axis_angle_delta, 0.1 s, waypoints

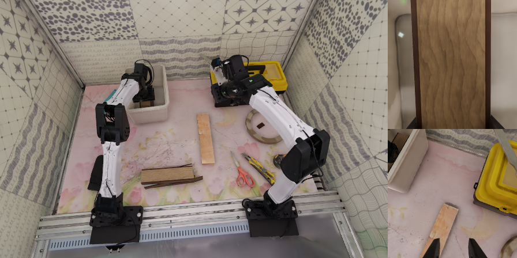R 412 -106 274, 60 28 -74, 42 -91 -1, 31. L 572 235 47, 38 4 -93, 11 -99 0, 60. Camera -158 9 920, 52 -2 -85, -4 -100 0

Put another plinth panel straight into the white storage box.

right position: 0.0 0.0 0.0; rotation: -0.87 0.22 0.45 0.6; gripper: 3.1
left rotation: 0.47 -0.54 -0.70 0.5; gripper: 1.9
